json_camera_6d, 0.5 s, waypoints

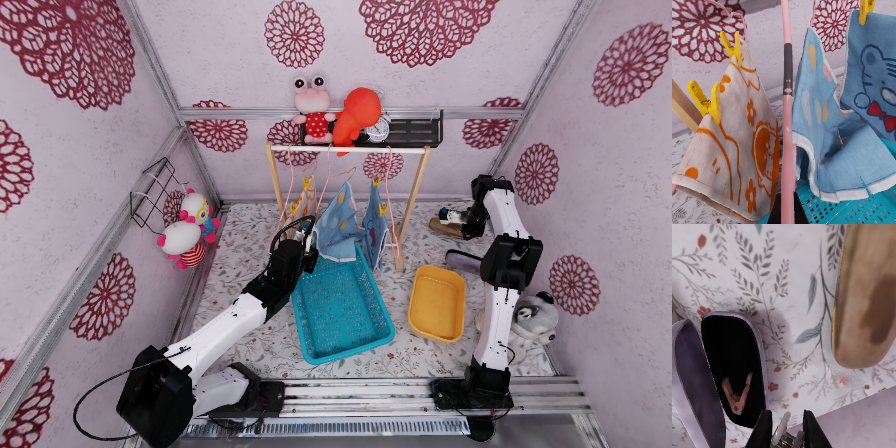R 469 40 991, 9 58 81, 43 -76 50, 20. L -87 51 809, 19 -48 85, 94 34 -2, 3. Camera 896, 0 -64 -76
{"right": {"position": [0.469, 0.040, 0.991], "rotation": [-0.900, -0.300, 0.316, 0.426, -0.755, 0.498], "gripper": 0.020}, "left": {"position": [-0.087, 0.051, 0.809], "rotation": [0.279, -0.806, -0.522, 0.940, 0.340, -0.022], "gripper": 0.003}}

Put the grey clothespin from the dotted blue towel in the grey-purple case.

{"right": {"position": [0.462, 0.059, 0.993], "rotation": [-0.911, -0.284, 0.299, 0.410, -0.704, 0.580], "gripper": 0.015}, "left": {"position": [-0.081, 0.050, 0.810], "rotation": [0.286, -0.798, -0.531, 0.932, 0.361, -0.041], "gripper": 0.000}}
